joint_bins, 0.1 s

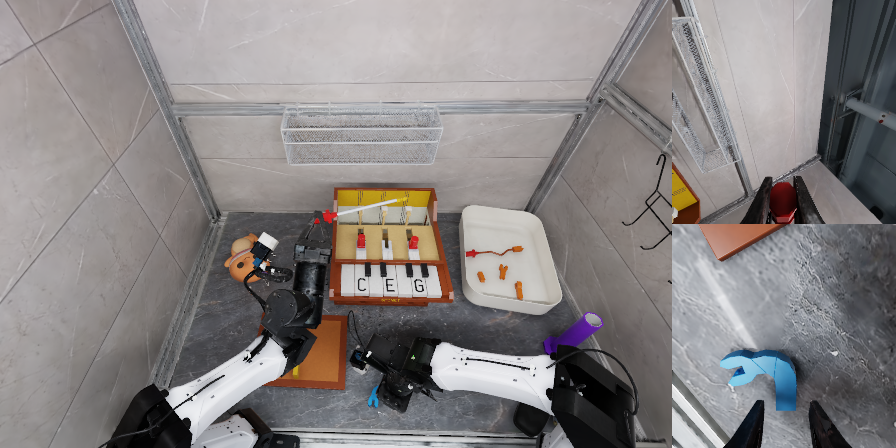R joints 66 101 62 -42 0 0, 140 3 33, 7 14 -99, 91 -41 1, 34. L joints -35 66 37 63 -27 -66, 326 173 422, 87 -4 49, -50 -9 86, 16. Camera -102 92 877, 67 7 -73, 8 -100 -2

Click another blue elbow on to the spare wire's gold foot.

128 129 127 130 128 128 94 128 128 128 128 128 128 0
